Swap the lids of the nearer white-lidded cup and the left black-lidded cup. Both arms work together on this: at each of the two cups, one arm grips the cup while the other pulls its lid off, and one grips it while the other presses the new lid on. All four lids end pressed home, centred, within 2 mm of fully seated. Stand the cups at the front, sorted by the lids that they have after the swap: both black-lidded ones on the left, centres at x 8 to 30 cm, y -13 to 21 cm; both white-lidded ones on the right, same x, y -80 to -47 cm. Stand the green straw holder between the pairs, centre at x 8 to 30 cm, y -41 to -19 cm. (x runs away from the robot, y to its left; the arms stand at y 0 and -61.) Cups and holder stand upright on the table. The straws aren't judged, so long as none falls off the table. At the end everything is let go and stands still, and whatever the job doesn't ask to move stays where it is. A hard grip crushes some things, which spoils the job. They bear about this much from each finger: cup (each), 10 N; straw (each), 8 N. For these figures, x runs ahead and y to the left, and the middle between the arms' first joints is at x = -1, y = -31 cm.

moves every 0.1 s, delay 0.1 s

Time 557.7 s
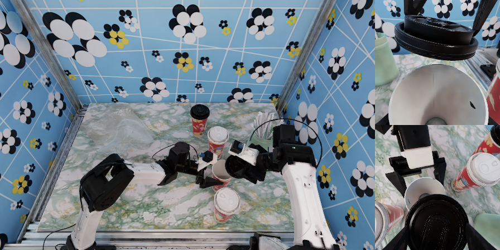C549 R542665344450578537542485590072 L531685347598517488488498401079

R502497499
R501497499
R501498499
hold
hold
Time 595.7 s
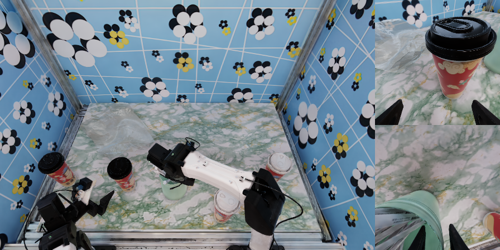C549 R493685345513593535595499468029 L416690337542533584588508453090

R500447501512500511500
R500428501516500517500
R499419500517500521500
R499419500516499523500
R499436499511499520500
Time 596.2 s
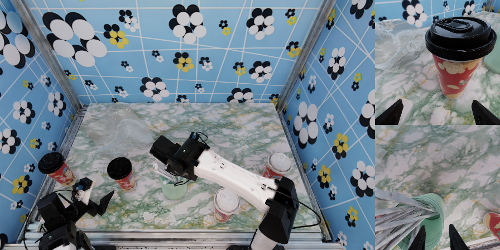C549 R493666345500588547593517468029 L416690337542533584588508453090

R499449498507498518500
R498468499504498512500
R496480498502497509500
R497487498501498506500
R497489498501498506500
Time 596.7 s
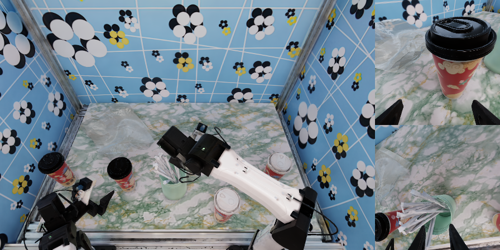C549 R493653345488583554590532470029 L416690337542533584588508453090

R497489499501498505500
R497489499501498505500
R497489499501498505500
R498490499502498504500
R498493500502499503500
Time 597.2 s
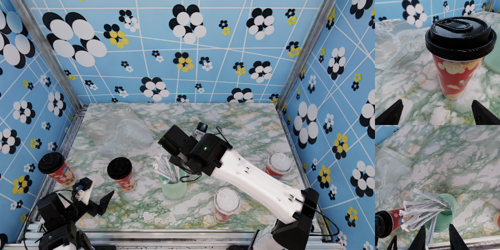C549 R493652345486583554589535471029 L416690337542533584588508453090

R498497501
R498501501
R499502501
R499502500
R500502500
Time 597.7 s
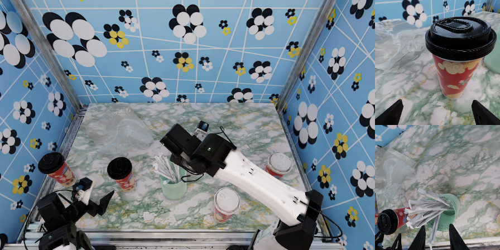C549 R493650345483582555588537472029 L416690337542533584588508453090

R500502500
R500502500
R500502500
R500502500
R500502500
R500502500
R500502500
R500502501
R500502501
R500502501
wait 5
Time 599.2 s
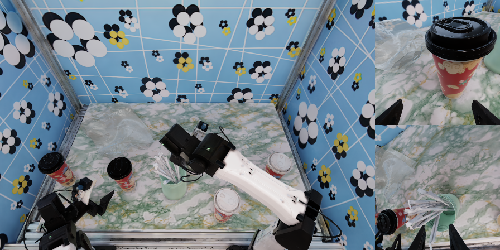C549 R492650345483582555589537472029 L416690337542533584588508453090

hold
hold
hold
hold
hold
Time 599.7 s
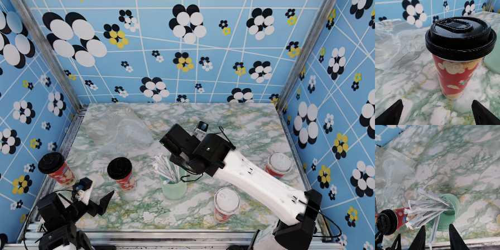C549 R492650345483582555589537472029 L416690337542533584588508453090

done
